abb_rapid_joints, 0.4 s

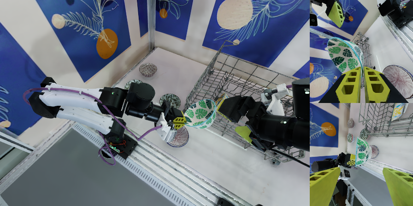R joints 54 67 93 -73 -10 56, 141 -67 359, 27 65 -71, 13 -76 -64, 90. L joints -64 36 36 -18 0 61, 125 49 259, 41 -84 -34, -57 5 -82, 3. Camera -129 6 708, 49 31 -82, 54 -84 0
T_ROB_R: MoveAbsJ [53.9,66.8,93.5,-72.7,-9.6,56.3], vmax, fine, tool0;
T_ROB_R: g_MoveTo 90.1;
T_ROB_L: MoveAbsJ [-64.3,36.5,35.6,-18.4,-0.3,61.2], vmax, fine, tool0;
T_ROB_L: g_MoveTo 3.4;

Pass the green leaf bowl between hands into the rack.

T_ROB_R: MoveAbsJ [54.0,66.6,92.6,-71.6,-9.8,56.9], vmax, fine, tool0;
T_ROB_R: g_MoveTo 90.8;
T_ROB_L: MoveAbsJ [-64.3,36.5,35.8,-17.8,-0.2,61.1], vmax, fine, tool0;
T_ROB_L: g_MoveTo 0.0;
